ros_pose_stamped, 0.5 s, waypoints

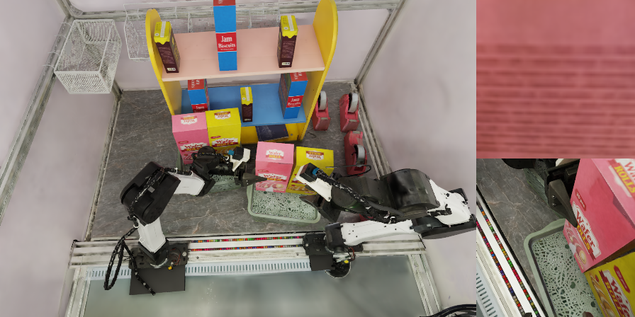R 75 -160 336, 42 56 -72, 83 -55 5, 32. L 216 -71 203, -18 -98 8, -98 18 0, 61. Camera -155 24 992, 47 -2 -88, -7 -100 -2
right_pose: {position: {x: 0.0753, y: -0.1604, z: 0.3363}, orientation: {x: -0.812, y: -0.446, z: -0.343, w: 0.155}}
right_gripper: {position: 0.0315}
left_pose: {position: {x: 0.2162, y: -0.0710, z: 0.2035}, orientation: {x: 0.435, y: -0.523, z: 0.471, w: 0.562}}
left_gripper: {position: 0.0612}

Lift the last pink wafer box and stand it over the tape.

right_pose: {position: {x: 0.0757, y: -0.1611, z: 0.3361}, orientation: {x: -0.813, y: -0.446, z: -0.341, w: 0.155}}
right_gripper: {position: 0.0308}
left_pose: {position: {x: 0.2138, y: -0.0702, z: 0.1942}, orientation: {x: 0.443, y: -0.525, z: 0.468, w: 0.557}}
left_gripper: {position: 0.0488}
